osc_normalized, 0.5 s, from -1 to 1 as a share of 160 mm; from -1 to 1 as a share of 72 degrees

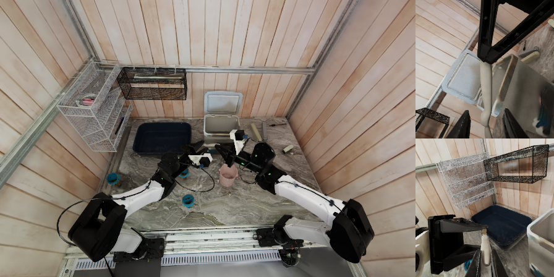R 312 -46 291, 61 79 -5, 76 -61 -23, 10. L 340 13 259, 64 -76 4, -39 -37 -84, 38. Camera -92 52 865, 61 -8 -79, -9 -100 3

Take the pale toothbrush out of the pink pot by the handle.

[0.000, 0.000, 0.000, 0.000, 0.000, 0.000, 1.00, -0.003, 0.003, 0.005, -0.001, 0.002, 0.001, 0.26]
